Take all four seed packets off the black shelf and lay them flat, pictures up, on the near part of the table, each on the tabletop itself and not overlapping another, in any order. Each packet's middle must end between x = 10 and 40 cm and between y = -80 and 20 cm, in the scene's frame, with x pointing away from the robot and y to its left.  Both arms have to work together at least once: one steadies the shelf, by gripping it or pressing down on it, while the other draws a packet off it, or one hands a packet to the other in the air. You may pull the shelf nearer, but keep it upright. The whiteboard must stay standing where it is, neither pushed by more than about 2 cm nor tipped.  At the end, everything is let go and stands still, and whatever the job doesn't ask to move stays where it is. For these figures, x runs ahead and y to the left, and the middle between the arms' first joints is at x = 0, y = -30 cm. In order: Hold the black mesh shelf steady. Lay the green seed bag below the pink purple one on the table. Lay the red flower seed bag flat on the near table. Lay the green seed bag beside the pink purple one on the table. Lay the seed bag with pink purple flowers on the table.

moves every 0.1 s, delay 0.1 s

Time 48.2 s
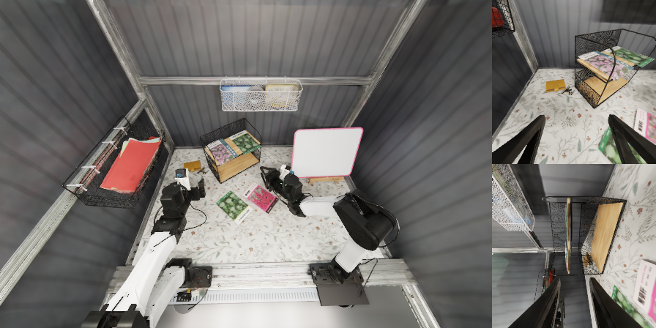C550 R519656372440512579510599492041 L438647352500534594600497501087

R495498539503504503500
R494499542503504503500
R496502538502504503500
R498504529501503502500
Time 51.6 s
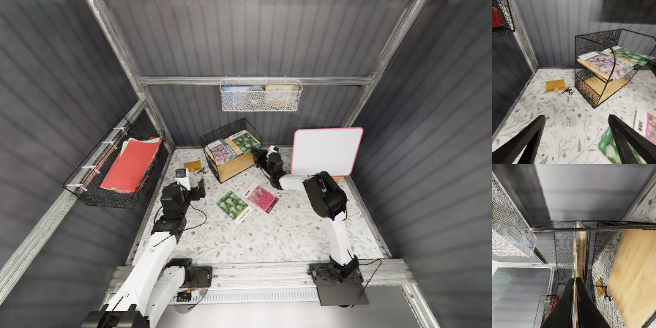C550 R508654407446501584502600500003 L438647352500534594600497501087

R501500491
R504495483
R511492470
R517487461
R517483464
R518482464
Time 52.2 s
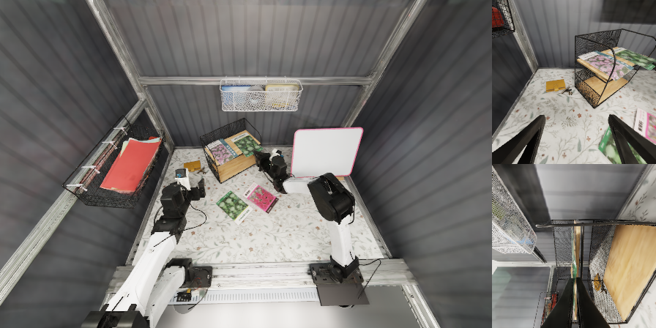C550 R512654399446505584503600497003 L438647352500534594600497501087

R520483462
R523483457503501501499
R519482466504501502499
R519482467504501502499
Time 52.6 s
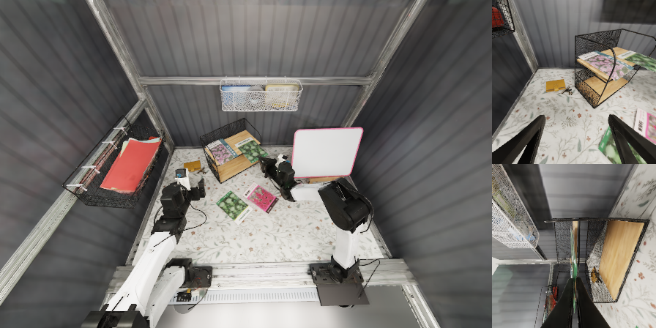C550 R519654387446507584505600494003 L438647352500534594600497501087

R521481465505501502499
R524481460505501502499
R521480466505501502499
R517480472505500502499
